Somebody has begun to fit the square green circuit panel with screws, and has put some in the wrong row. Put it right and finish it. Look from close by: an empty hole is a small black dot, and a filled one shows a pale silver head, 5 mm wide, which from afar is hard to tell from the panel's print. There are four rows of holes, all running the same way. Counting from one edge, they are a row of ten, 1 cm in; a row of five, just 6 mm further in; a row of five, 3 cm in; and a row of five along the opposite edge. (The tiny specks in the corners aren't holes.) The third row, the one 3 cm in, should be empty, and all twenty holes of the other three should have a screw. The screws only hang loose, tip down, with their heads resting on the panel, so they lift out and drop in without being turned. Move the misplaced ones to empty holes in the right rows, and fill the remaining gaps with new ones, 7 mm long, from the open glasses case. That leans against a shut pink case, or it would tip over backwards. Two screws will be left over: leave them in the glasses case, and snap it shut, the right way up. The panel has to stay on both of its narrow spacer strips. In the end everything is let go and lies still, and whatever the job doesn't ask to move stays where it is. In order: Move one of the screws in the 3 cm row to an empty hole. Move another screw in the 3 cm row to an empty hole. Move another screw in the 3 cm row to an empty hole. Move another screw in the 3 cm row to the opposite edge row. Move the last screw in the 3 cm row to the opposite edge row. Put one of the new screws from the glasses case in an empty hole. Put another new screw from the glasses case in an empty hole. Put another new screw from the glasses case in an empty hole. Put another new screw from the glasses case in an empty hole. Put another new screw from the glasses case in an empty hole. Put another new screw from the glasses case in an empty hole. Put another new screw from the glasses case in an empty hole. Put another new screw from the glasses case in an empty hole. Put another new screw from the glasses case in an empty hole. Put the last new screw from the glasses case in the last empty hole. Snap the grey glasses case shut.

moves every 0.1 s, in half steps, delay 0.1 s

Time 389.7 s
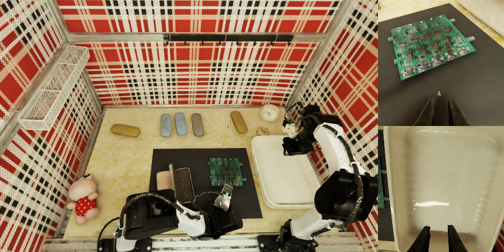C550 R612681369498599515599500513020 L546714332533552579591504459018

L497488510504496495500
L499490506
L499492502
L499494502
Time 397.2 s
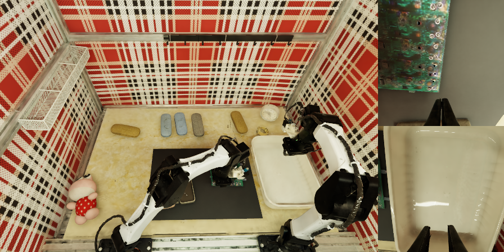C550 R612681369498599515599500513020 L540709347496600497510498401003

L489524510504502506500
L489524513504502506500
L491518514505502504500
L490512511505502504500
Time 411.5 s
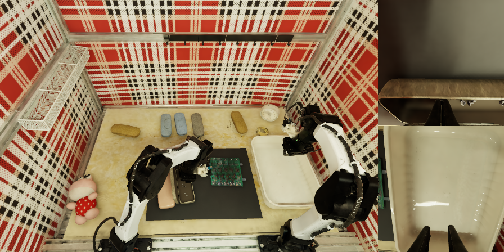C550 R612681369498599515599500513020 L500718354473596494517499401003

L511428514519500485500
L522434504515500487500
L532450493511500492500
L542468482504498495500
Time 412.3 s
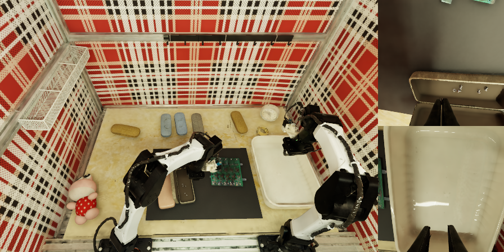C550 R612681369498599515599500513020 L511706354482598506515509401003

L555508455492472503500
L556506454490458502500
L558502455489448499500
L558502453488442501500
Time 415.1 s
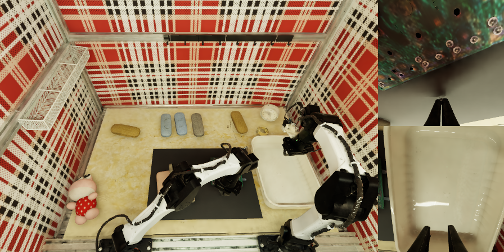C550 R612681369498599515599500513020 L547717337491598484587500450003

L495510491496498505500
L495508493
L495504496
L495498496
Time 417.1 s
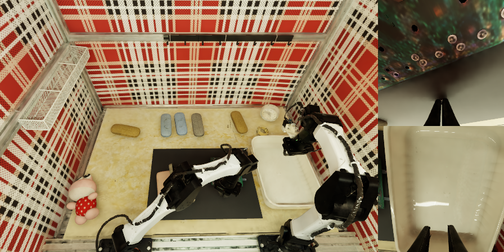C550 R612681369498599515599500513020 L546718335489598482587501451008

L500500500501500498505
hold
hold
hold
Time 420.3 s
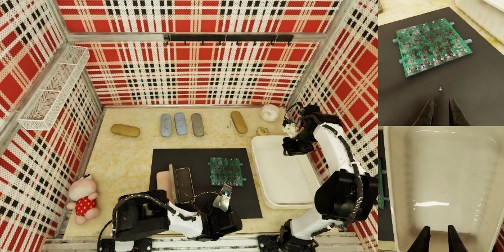C550 R612681369498599515599500513020 L545710330534553578591504458019

L506510520506496496500
L507512519506496496500
L507510517505496498500
L506506514505498498500
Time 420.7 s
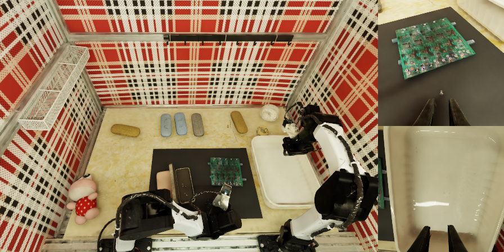C550 R612681369498599515599500513020 L545712332533552579591503459019

L506500514505498498500
L506498512506498496500
L504500511505496498500
L504500511
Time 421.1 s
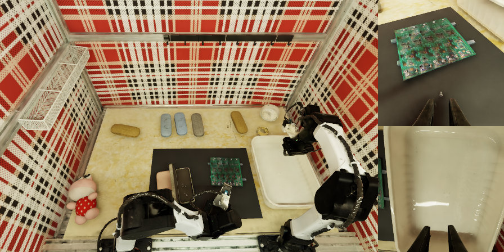C550 R612681369498599515599500513020 L546712332534551579591503459019

L504502511
L504498511
L505492509
L505488507
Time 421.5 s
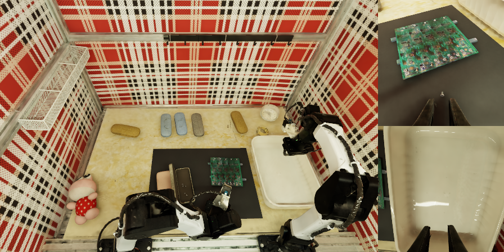C550 R612681369498599515599500513020 L545714333532551580592504460019

L506490505
L504494502
hold
hold
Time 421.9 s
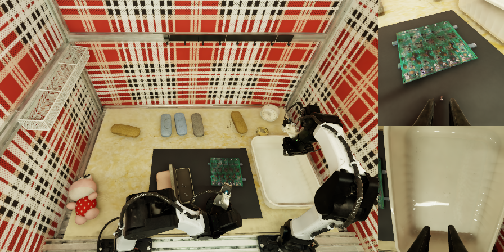C550 R612681369498599515599500513020 L546712334532549581592503461019

hold
L503512504
L503522508
L504528511
L505524509
L508518506
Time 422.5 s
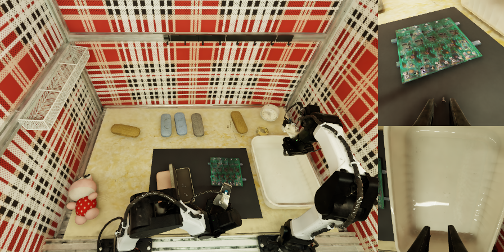C550 R612681369498599515599500513020 L546716335531550581592505462019

L509514504497504496500
L508516506
L509518504497504496500
L511518501496506498500
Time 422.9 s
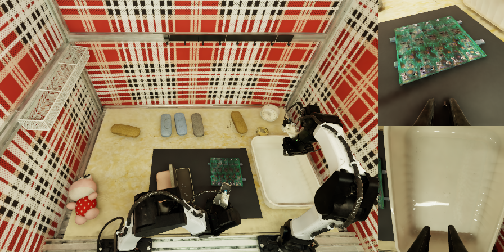C550 R612681369498599515599500513020 L546718337531549582593505462019

L511514496496506498500
L509506495496506498500
L507504495496506498500
L506506496496504498500
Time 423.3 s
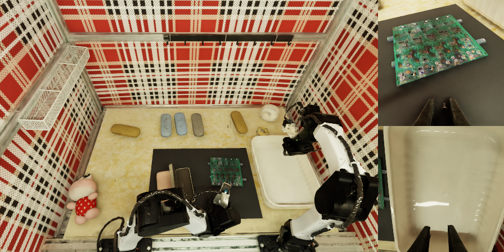C550 R612681369498599515599500513020 L547719337531549582592505462019

L504506495496504498500
L504506495
L502506496
L499506497
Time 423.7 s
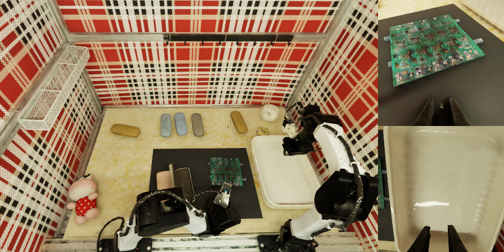C550 R612681369498599515599500513020 L547719337533549581592503461019

L499504497
L498504499
L496504498
L496504498
L496504498
L496504498
L496504498
L496504498
L496504498
L496504498
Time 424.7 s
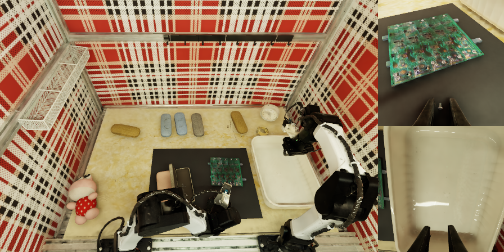C550 R612681369498599515599500513020 L548719337533549580592503460019

L498504499
L496504498
L498504499
L498504499
L497504501
L497504501
L498504499
L500490500501500498500
L502478501500500496500
L499484497501500498500
L496488494499500502500
L495488493
L493488497
L492488498
L492488498
L492488498
L495490497
L498490499
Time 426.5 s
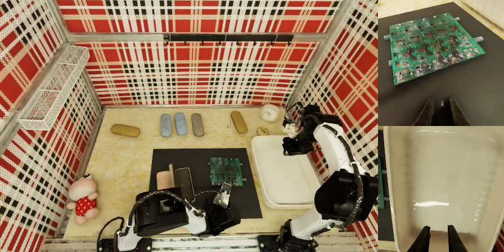C550 R612681369498599515599500513020 L546719337532551580592504460019

L503490499
L504490500
L506490501
L506490501
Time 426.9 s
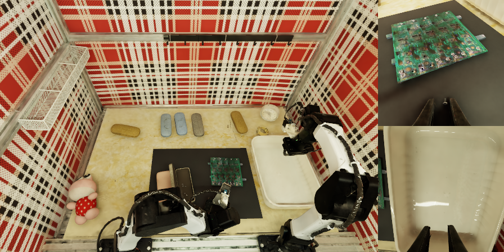C550 R612681369498599515599500513020 L546719336532551580592505460019

L505490503
L506490501
L505490503
L505490503
L505492503
L505494503
L503494504
L503496504
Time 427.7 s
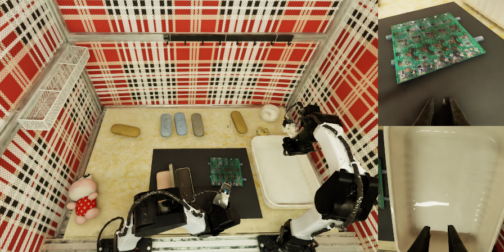C550 R612681369498599515599500513020 L546718336532551580592504460019

L501498503
L501498503
hold
hold
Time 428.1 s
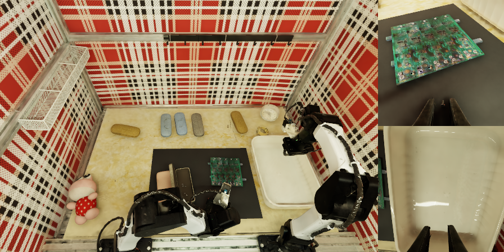C550 R612681369498599515599500513020 L547718336533550580592503461019

hold
L502506501
L505512503
L505512503
L504514502
L503514499
L503516499
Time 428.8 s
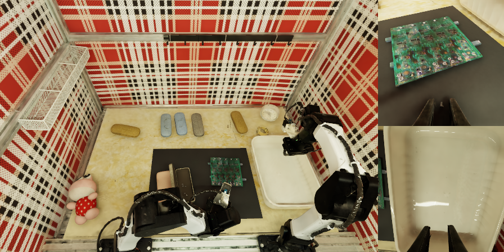C550 R612681369498599515599500513020 L547717336534549580592502461019

L503516499
L502516501
L502516501
L500512500
L501506498
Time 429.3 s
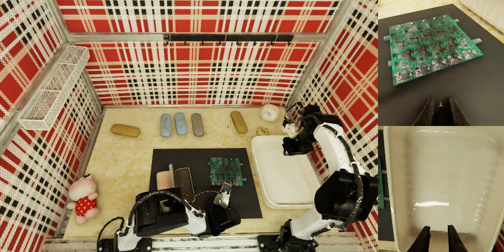C550 R612681369498599515599500513020 L547719336533550580592503461019

hold
hold
hold
hold
L498504499
L498504499
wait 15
L500502500499500502495
L500502500499500502495
L498502499499500502494
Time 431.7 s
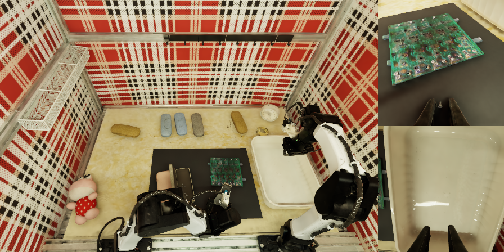C550 R612681369498599515599500513020 L547719337533549581592503461015

L500502500499502502494
L501502498499502502495
L501502498499502502495
L501502498499502502495
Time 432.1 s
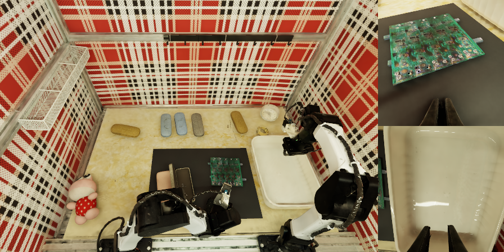C550 R612681369498599515599500513020 L547719337533549581592503461008

L501502498499502502495
hold
L501502498
hold
L501502498498502499507
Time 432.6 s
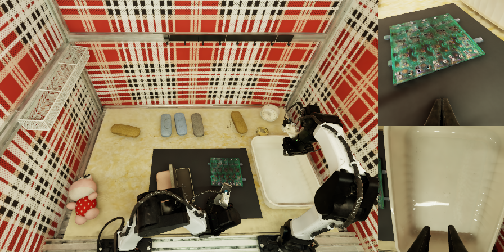C550 R612681369498599515599500513020 L547719337532549581592504461003

L502502496
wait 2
L504482500501500494500
L511462501501500489500
L511452501502500486500
L512444503503500484500
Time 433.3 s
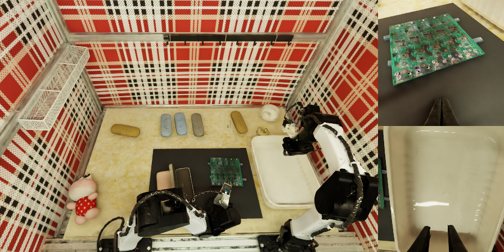C550 R612681369498599515599500513020 L548719336533550580592503460003

L507422508495506496500
L503406512488512507500
L501408516481520517500
L499420520478522523500
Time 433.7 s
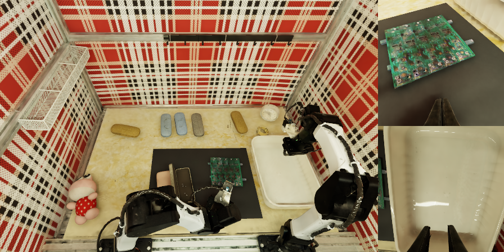C550 R612681369498599515599500513020 L548712336537555575589501454003

L491458514476526531500
L484484506473528538500
L482490505473530538500
L485480508475530534500
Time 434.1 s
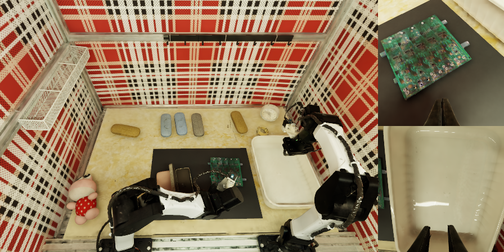C550 R612681369498599515599500513020 L547707339536572559581507442003

L489476510475530533500
L489480510475530533500
L487486509475532534500
L480498508473532538500
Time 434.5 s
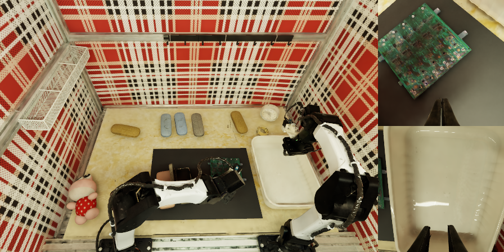C550 R612681369498599515599500513020 L547704341533583545572508431003

L477502507472532540500
L478500505472532540500
L478496505473532538500
L473496505473532538500
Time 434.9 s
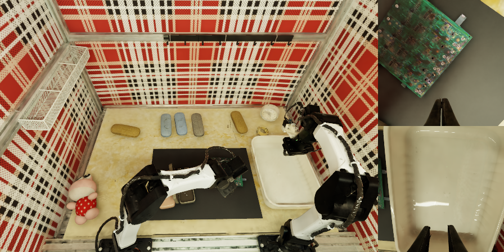C550 R612681369498599515599500513020 L546704343523593527559508420003

L471494504472532540500
L469494505472532540500
L468494502472532540500
L465496499469532541500
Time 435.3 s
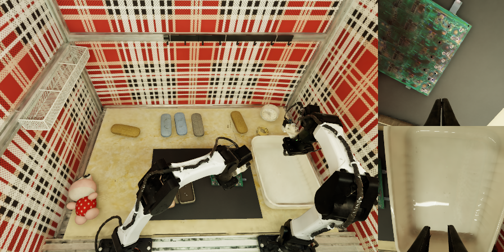C550 R612681369498599515599500513020 L546704346511599511545505411003

L463500498476524535500
L461504497482518529500
L458516495488512521500
L471520506494506513500
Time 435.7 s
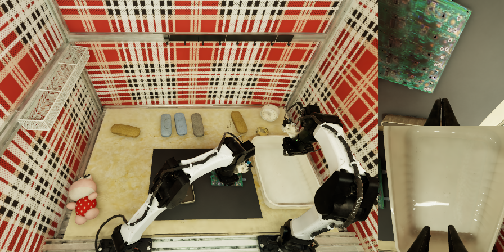C550 R612681369498599515599500513020 L544706347498600499534500406003

L481518511498502508500
L485524513501502507500
L489526513
L491524514
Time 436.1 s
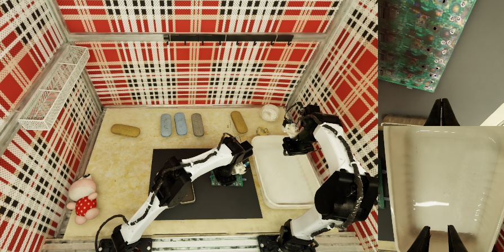C550 R612681369498599515599500513020 L542708347495600496532498405003

L494522517
L494520517
L494520517
L494520517
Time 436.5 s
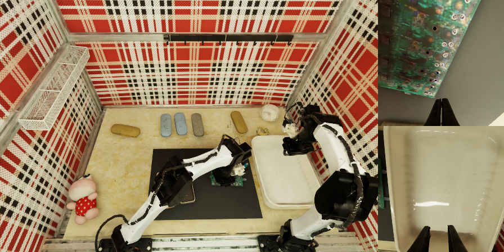C550 R612681369498599515599500513020 L542712348495600496531498405003

L495514515
L495510515
L494504513
L494504513
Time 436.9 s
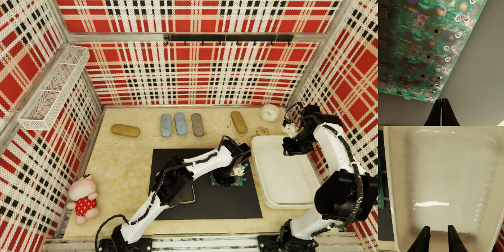C550 R612681369498599515599500513020 L542713348495600496531498405003

L492502512
L492502512
L493502510
L497502507
L497500505
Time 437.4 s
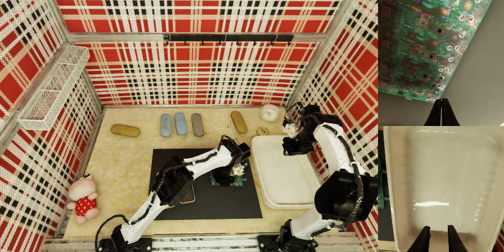C550 R612681369498599515599500513020 L541714349494600496532498405003

L498500504
L501496503
hold
hold
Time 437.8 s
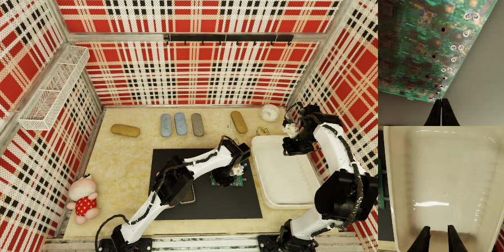C550 R612681369498599515599500513020 L541714349493600497531499405003

hold
hold
hold
hold
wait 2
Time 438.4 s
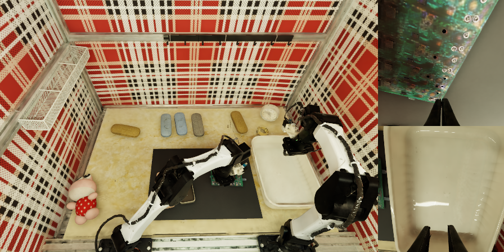C550 R612681369498599515599500513020 L541714350494600497531500405003

hold
L497506501
L496510505
L494514508
L493518510
L494520508
L496522505
L496520500
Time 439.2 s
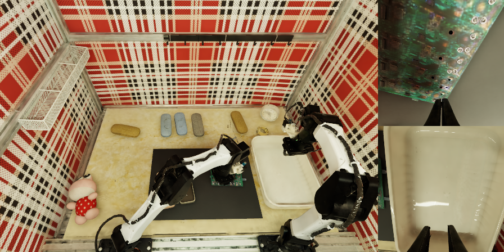C550 R612681369498599515599500513020 L541714351494600498532500405003

L496518498
L496516498
L496516498
L496514498
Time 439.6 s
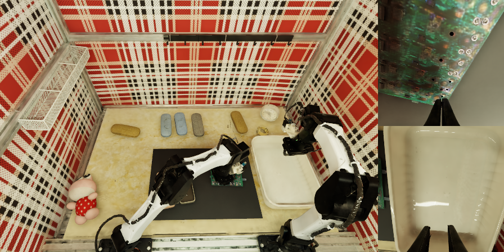C550 R612681369498599515599500513020 L541715351494600498532500405003

L496512498
L498508499
hold
hold
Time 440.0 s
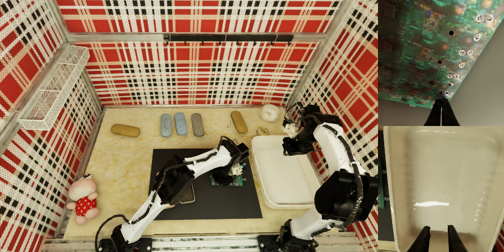C550 R612681369498599515599500513020 L541716351493600497532499405003

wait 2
L498504499
L498510499
L498508499
L502504501
